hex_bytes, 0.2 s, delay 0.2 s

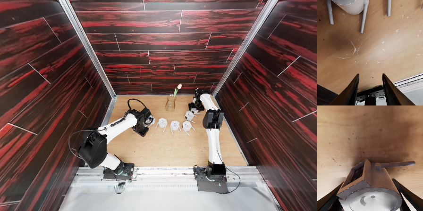R 352 775 558, 2 100 4, 100 -1 -9, 93. L -132 702 293, -1 100 0, 84 1 -54, 51. Camera 795, 0 78 63, 100 1 0

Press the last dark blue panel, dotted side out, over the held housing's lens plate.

7D980D62E80B86E81200D800800800800800800740
